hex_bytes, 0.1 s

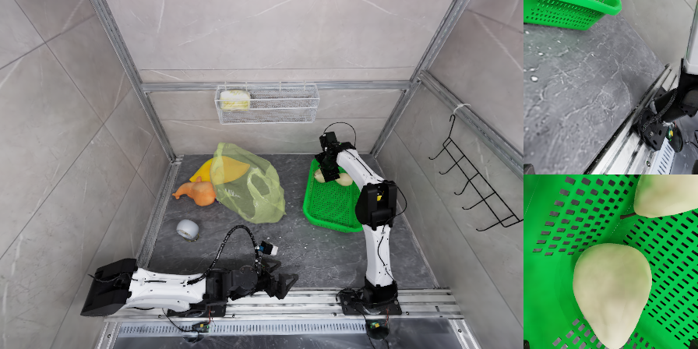R 298 770 663, 9 91 40, 31 36 -88, 90. L 75 739 200, 87 33 36, 49 -61 -63, 93. Camera 883, 0 77 64, 100 0 0

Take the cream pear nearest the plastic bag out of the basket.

7FD8048897F07FE7FD088800800800800800800000
